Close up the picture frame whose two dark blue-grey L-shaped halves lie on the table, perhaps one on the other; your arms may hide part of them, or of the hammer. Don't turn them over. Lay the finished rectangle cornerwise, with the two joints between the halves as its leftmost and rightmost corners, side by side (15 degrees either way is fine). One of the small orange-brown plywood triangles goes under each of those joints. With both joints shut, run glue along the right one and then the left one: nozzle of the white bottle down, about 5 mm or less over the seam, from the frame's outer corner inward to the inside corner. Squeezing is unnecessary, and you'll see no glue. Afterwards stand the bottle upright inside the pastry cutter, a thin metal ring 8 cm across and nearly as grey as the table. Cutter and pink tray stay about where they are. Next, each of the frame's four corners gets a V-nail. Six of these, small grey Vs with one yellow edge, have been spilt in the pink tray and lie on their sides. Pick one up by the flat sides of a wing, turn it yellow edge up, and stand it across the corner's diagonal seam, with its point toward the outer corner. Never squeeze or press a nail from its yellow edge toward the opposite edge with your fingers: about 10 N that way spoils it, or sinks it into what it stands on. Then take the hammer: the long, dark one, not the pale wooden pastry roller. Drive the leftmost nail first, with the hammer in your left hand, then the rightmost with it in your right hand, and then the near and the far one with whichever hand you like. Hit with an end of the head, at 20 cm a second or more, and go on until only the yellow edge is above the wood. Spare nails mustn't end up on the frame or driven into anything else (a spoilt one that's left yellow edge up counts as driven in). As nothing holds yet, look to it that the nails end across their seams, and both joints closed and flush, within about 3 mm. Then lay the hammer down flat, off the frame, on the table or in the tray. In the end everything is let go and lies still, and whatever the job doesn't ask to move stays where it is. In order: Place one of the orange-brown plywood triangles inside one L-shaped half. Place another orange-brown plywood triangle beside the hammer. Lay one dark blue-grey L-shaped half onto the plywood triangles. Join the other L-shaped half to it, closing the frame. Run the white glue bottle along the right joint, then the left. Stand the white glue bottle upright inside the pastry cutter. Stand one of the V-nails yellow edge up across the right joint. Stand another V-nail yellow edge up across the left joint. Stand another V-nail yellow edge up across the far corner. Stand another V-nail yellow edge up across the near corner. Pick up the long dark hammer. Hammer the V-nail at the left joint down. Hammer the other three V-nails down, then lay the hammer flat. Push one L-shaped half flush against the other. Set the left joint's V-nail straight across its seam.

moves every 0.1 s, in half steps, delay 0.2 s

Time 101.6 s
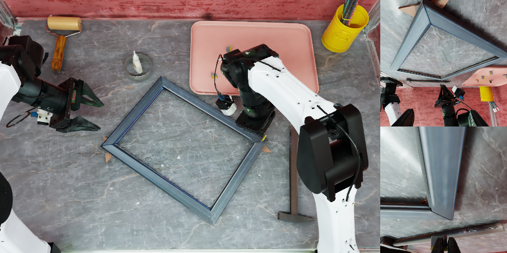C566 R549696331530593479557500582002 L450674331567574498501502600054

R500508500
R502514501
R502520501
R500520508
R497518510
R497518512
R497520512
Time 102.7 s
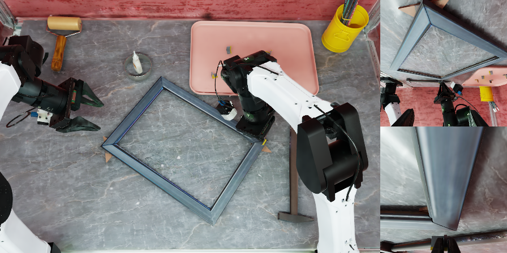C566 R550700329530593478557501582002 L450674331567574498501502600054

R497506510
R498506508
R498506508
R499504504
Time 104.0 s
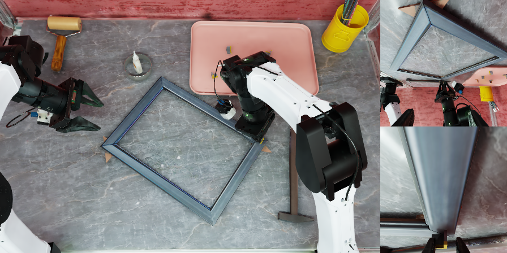C566 R549701331529593480557500582017 L450674331567574498501502600054

hold
R501464498
R499434498
R496416505503502503500
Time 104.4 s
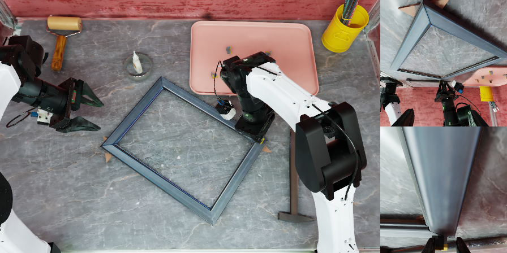C566 R549701330530593479557500582017 L450674331567574498501502600054

R495410511507504506500
R491436545518514518500
R486462577529524529500
R480486607537532538505
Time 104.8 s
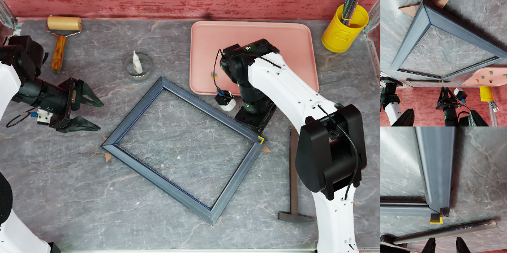C566 R548692334528594482557499582017 L450674331567574498501502600054

R471502625540534541505
R457512635544536544505
R452516640545536546500
R451512642546536549500
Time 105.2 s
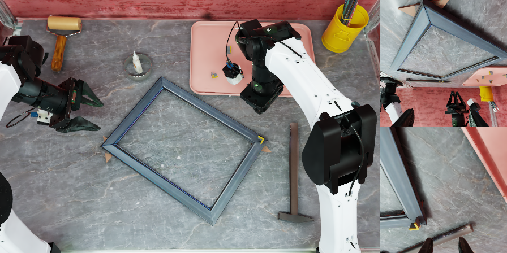C566 R548689348513599495568495573022 L450674331567574498501502600054

R451506650550536550500
R454502639548532545500
R457502623544528542500
R462512589532520532500
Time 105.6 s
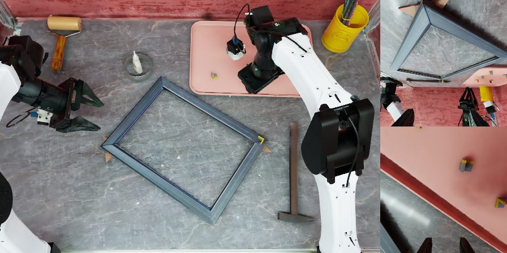C566 R545693366497599512580495560024 L450674331567574498501502600054

R467522563524512524500
R476522539516508517500
R482516528511504513500
R483502524509504511500
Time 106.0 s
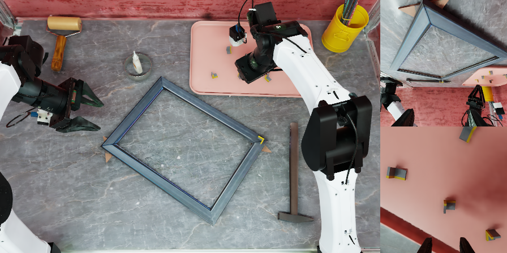C566 R542696376488596525585497552024 L450674331567574498501502600054

R483494522509502511500
R486494521509502511500
R486494521509502511500
R489496518508502509500
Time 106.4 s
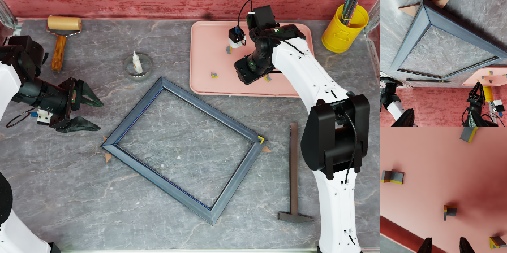C566 R542698376487596526586498551024 L450674331567574498501502600054

R493498510505502505500
R496500505
hold
hold
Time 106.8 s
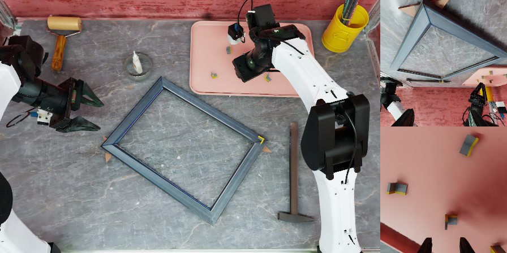C566 R540698379483594530586499551024 L450674331567574498501502600054

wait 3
R502512501496500499500
R501522502
R501528504
R500522508497500497500
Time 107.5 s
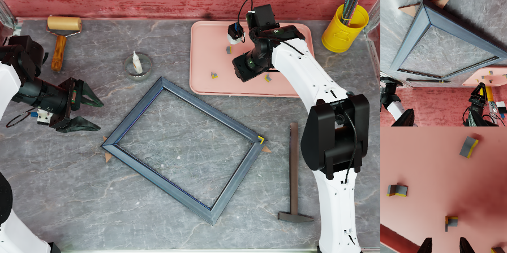C566 R540699379483594530586500550024 L450674331567574498501502600054

R497510510
R497504512
R497502510
R495504509501500498500
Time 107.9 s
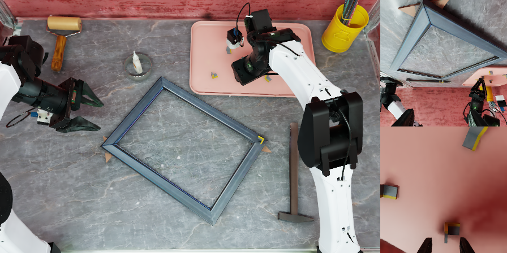C566 R540704379484595527587501550024 L450674331567574498501502600054

R495508511
R495506511
R496500507
R496492507
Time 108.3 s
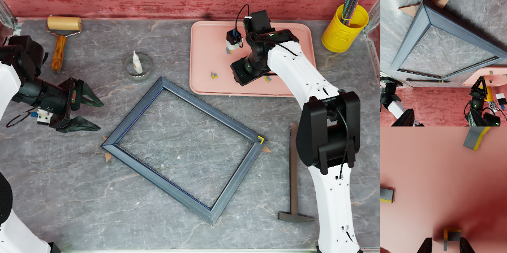C566 R540706380484595526587501550024 L450674331567574498501502600054

R496490507
R496492507
R496492507
R497494503
hold
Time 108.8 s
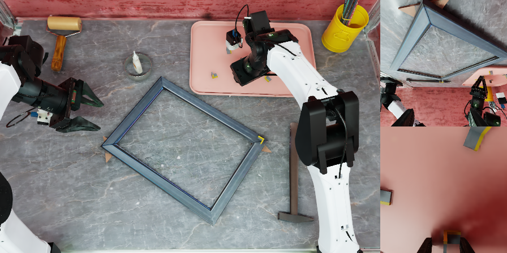C566 R540706380484595526587501550024 L450674331567574498501502600054

hold
hold
hold
hold
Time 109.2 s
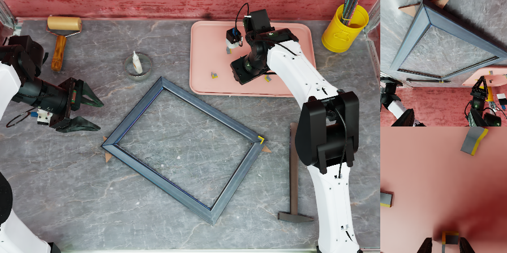C566 R540705381484595527587500550024 L450674331567574498501502600054

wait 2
R500500500499498502491
R500500500499498502491
R500500500500498500486
R498500499500498500488
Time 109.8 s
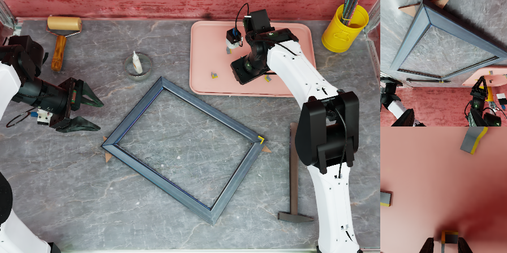C566 R540705380485595527587500550018 L450674331567574498501502600054

R498500499500498500491
hold
hold
hold
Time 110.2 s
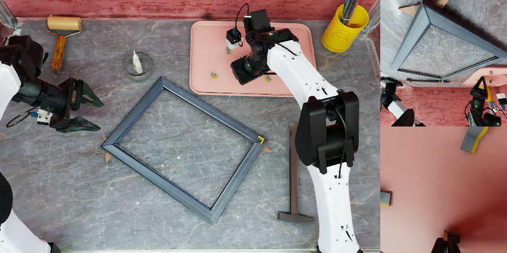C566 R540705380485595527587500550002 L450674331567574498501502600054

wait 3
R500462500
R500426500
R482408484
R465410461
R453442432494502500498
R437442424
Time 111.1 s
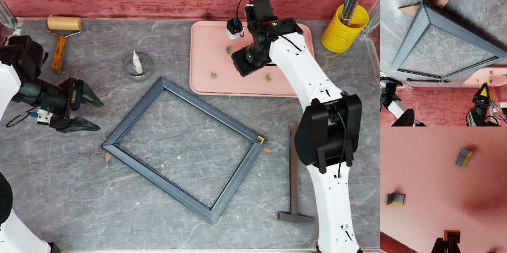C566 R539697382484595528586499551002 L450674331567574498501502600054

R434438427
R454440456508508502498
R461446462510510503498
R460450457510510503498
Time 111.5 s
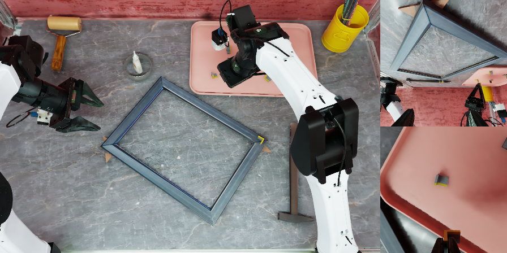C566 R528694369484596521584502554002 L450674331567574498501502600054

R455454446508510502498
R467452463510510503498
R464452459513508504498
R473456449513510504498
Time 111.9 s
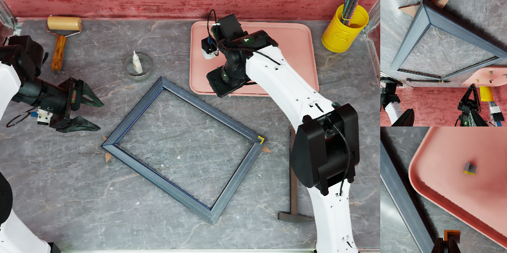C566 R522692361485597520585502553002 L450674331567574498501502600054

R476460439512510503498
R481460436513510504498
R481464434515508506498
R489472430513508506498
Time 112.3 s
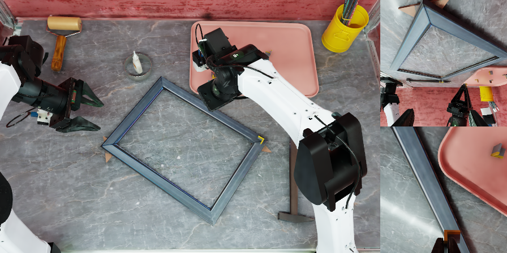C566 R517691350486597520585501552002 L450674331567574498501502600054

R498476433513508506498
R502478434515510506498
R508482429513510506498
R505480454512508508498
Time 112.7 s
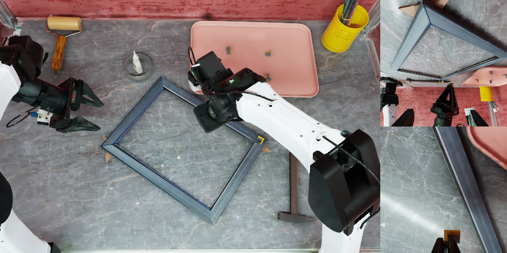C566 R515691336486597521585501552002 L450674331567574498501502600054

R504484457514508508498
R507494452514508508498
R511500439511508505498
R504510455511508505498
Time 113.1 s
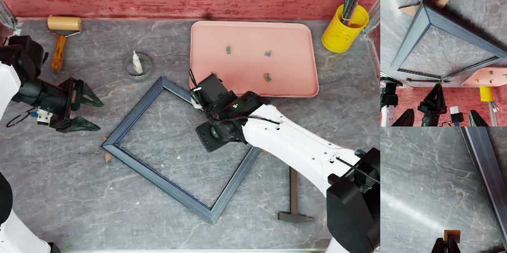C566 R517692325486597522586501552002 L450674331567574498501502600054

R499518483512508508498
R500526500512508508498
R500524506512508508498
R495516511513506506498
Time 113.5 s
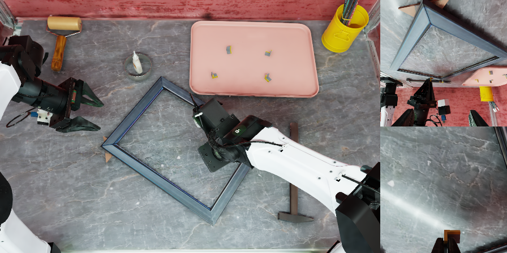C566 R518698316486597521586501552002 L450674331567574498501502600054

R494514513511506505498
R497514510509506505498
R500518506508506502498
R503520503506506502498
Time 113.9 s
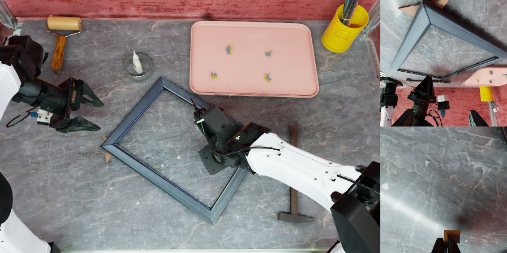C566 R517701317484596524586501551002 L450674331567574498501502600054

R503520505506504500498
R503520503504504499498
R503516503504504499498
R504510501504504499498
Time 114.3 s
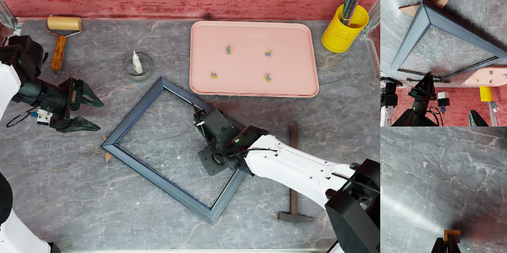C566 R517704317484595525586501551002 L450674331567574498501502600054

R504504501504504501498
R504502501504504501498
R506504500504504499498
R506504500504504499498
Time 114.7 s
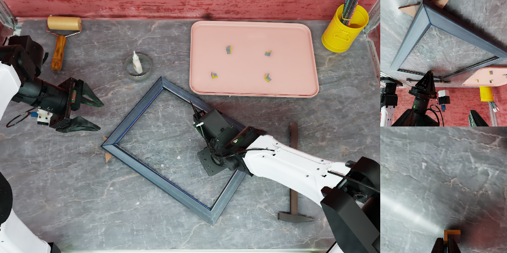C566 R517705317484595525586501551002 L450674331567574498501502600054

R506502500
R501496502
R501496502
R502496501
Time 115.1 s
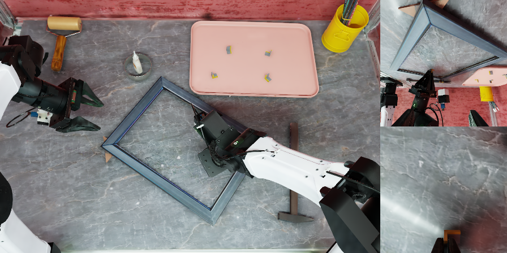C566 R517706317484595526587501550002 L450674331567574498501502600054

R502496499
R502496499
R502496499
R502496499
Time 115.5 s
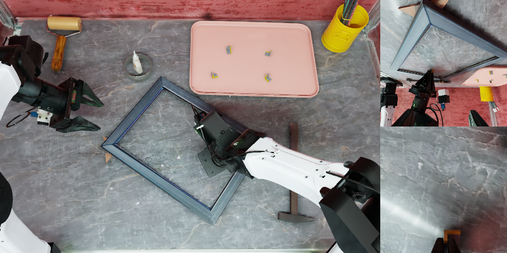C566 R517706318484595527587500549002 L450674331567574498501502600054

R502496499
R501496498
R500496500
R498496499
R498496501
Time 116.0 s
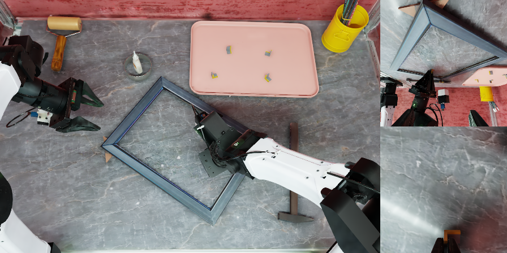C566 R518706317485595527587500549002 L450674331567574498501502600054

R498496501
R498498501
R498498501
R498498501499500502516
R498498501499500502516
R498498501499500502512
hold
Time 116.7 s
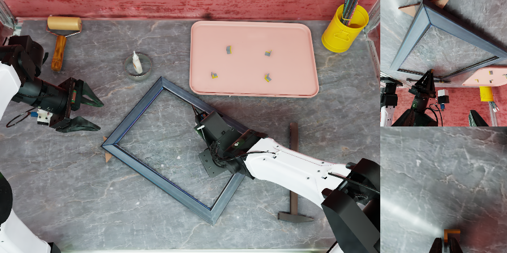C566 R518706317485595527587500549011 L450674331567574498501502600054

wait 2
R498470499
R499440498
R499420498500500500500
R499416498496500499500
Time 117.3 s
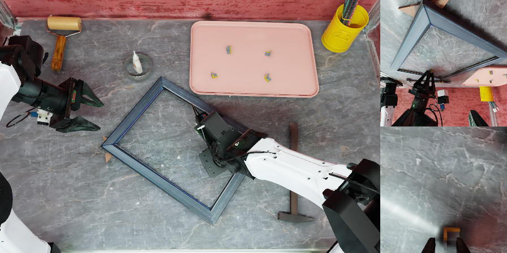C566 R518704317485595527587500549017 L450674331567574498501502600054

R503452497477500487500
R509488492457500475500
R509518490443498467508
R521542483434498460508
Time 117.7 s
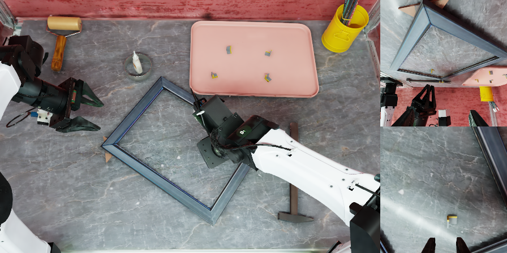C566 R515689319483595527587501549017 L450674331567574498501502600054

R529548473436496461507
R530544469441496466500
R528548466457496475500
R528556466470498483500
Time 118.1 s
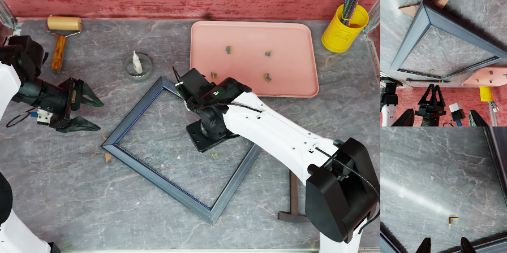C566 R513691323496600504587501549027 L450674331567574498501502600054

R525548470479498488500
R519540478484498491500
R515532485488498492500
R515532485488498492500
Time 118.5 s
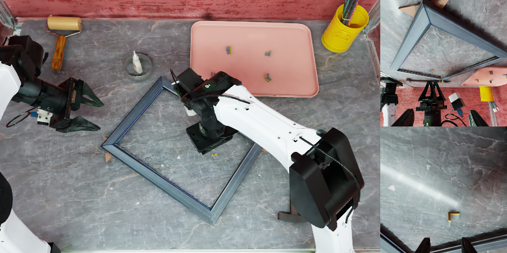C566 R514694321502600494587502549027 L450674331567574498501502600054

R515532485488498492500
R515532485488498492500
R514528487488500492500
R511518491491500493500
R505506495
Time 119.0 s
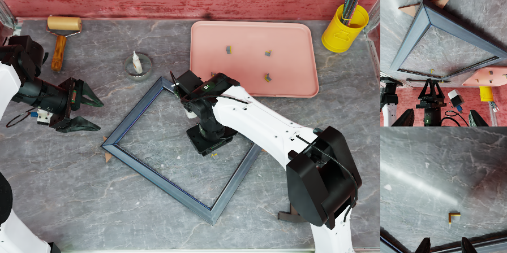C566 R515697320503600491587502550027 L450674331567574498501502600054

hold
hold
hold
hold
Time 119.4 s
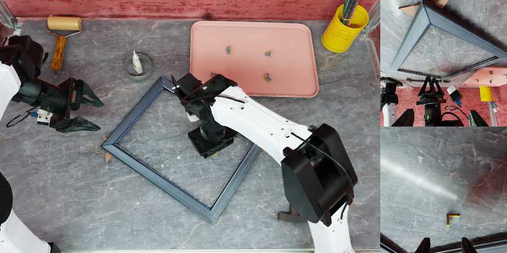C566 R516699319505599488587501550027 L450674331567574498501502600054

R497498503
R497498503
R497498503
R497498503
R497498503
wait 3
